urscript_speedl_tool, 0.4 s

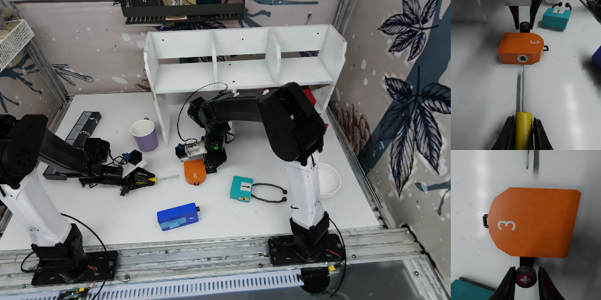R -51 669 507, -14 99 -5, -21 2 98, 23. L -247 691 466, 85 49 18, 21 -1 -98, 19. Camera 712, 0 76 65, 100 1 0

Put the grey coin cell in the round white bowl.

speedl(in_tool([-0.122, -0.050, -0.057, -0.06, 0.04, 0.27]), a=5) # right
rq_move(210) # right
speedl(in_tool([0.000, 0.000, 0.000, 0.00, 0.00, 0.00]), a=5) # left
rq_move(255) # left
